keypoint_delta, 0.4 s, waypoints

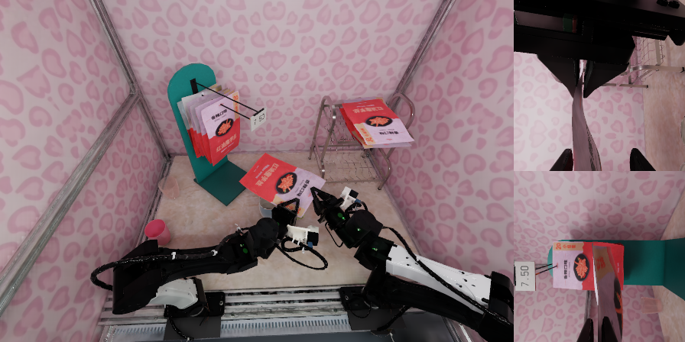R 188 577 415, -47 -6 88, -2 100 6, 6. L 123 596 372, 61 6 79, 5 99 -11, 43. Camera 870, 0 75 66, 100 0 0

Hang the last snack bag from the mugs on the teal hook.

R500500500500505500500496500 L509490510503495502501486498
